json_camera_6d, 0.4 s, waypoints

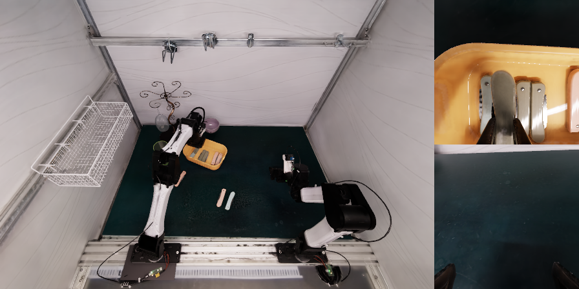R 334 130 951, -17 -34 92, 98 -4 17, 94. L -112 10 1029, 9 42 90, 93 29 -23, 19. Camera 872, 1 -64 -77
{"right": {"position": [0.334, 0.130, 0.951], "rotation": [0.025, -0.940, -0.341, 0.985, -0.036, 0.172], "gripper": 0.094}, "left": {"position": [-0.112, 0.010, 1.029], "rotation": [0.354, -0.861, 0.366, 0.930, 0.285, -0.230], "gripper": 0.019}}

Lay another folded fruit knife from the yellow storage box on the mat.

{"right": {"position": [0.334, 0.129, 0.951], "rotation": [0.025, -0.940, -0.341, 0.984, -0.036, 0.172], "gripper": 0.094}, "left": {"position": [-0.112, 0.003, 0.975], "rotation": [0.355, -0.860, 0.366, 0.930, 0.285, -0.231], "gripper": 0.012}}
